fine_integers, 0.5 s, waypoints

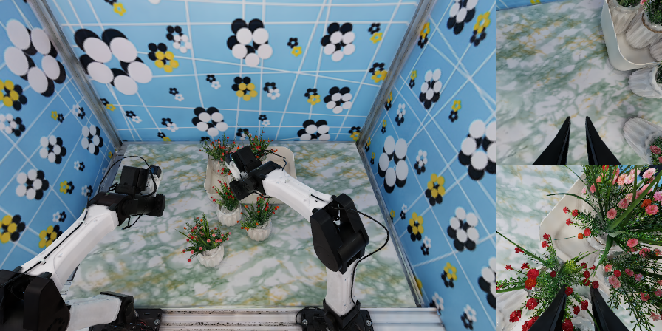R 392 -19 139, 42 31 -85, 59 -81 0, 32. L 321 247 153, 53 -9 -84, -17 -99 -1, 23. Camera -121 -57 882, 64 1 -77, 1 -100 -1
39167,-1934,13920,-27287,-8902,-7738,3222,32074,24732,15294,29649,-2581,8638,2278

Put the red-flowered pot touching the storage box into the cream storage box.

32909,5184,11081,-25840,-11234,-7571,3278,32068,24734,15288,29651,-2579,8634,2289
